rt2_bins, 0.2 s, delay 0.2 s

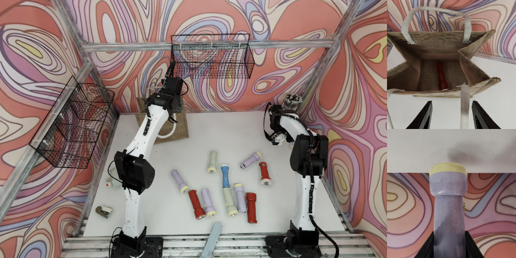R 466 -469 110, 0 -85 -53, 100 0 0, 36. L 536 190 270, 68 18 -71, 23 -97 -2, 52. Camera -94 65 882, 63 1 -78, -1 -100 -2

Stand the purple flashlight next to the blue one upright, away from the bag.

0 128 128 125 128 128 128 255 128 128 128 128 128 128 117
